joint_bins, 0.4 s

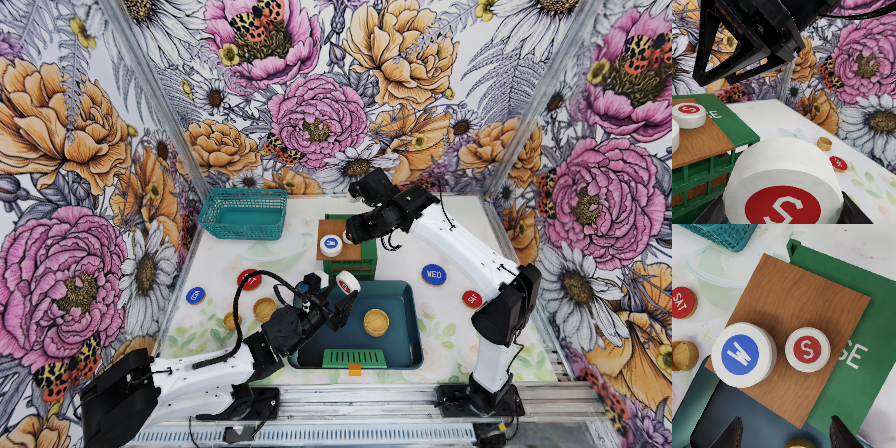R joints 39 108 114 -63 -4 15, 356 -4 260, 38 37 -85, 45 -88 -19, 51. L joints -58 59 15 45 -13 -14, 208 34 230, 70 -72 0, -69 -68 25, 63. Camera -133 47 886, 64 1 -77, -1 -100 -2

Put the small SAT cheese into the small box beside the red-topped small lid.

134 137 139 125 149 122 139 128 128 128 128 128 128 143
